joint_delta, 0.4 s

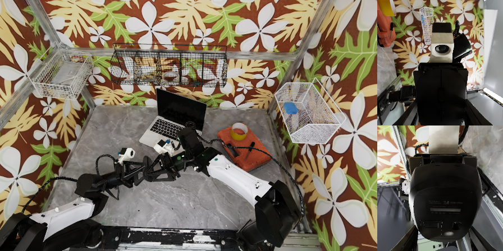R joints 41 88 65 -14 -70 55, 169 59 264, -41 89 -22, 7 -21 -98, 62. L joints -20 64 9 76 51 -107, 197 89 258, 27 -94 22, -5 22 98, 56. Camera -88 -75 888, 61 1 -79, 3 -100 0

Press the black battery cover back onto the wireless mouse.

R465429443516517521499 L500500500500500500490
